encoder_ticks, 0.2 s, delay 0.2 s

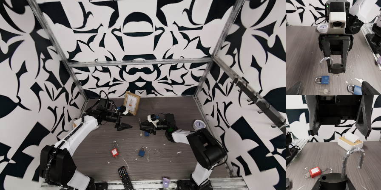R joints 23 102 44 57 -67 0, 302 -5 208, -1 100 -1, 100 0 -2, 31. L joints -15 92 77 -40 64 53, 313 63 264, -1 -93 -36, -100 0 2, 83. Camera -62 -17 877, 70 0 -72, -2 -100 -2
2307,3211,2545,2694,1288,2052,31,1881,3100,2923,1593,2773,2653,83

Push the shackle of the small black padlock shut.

2288,3268,2613,2695,1172,2060,0,1842,3199,3033,1508,2787,2722,84
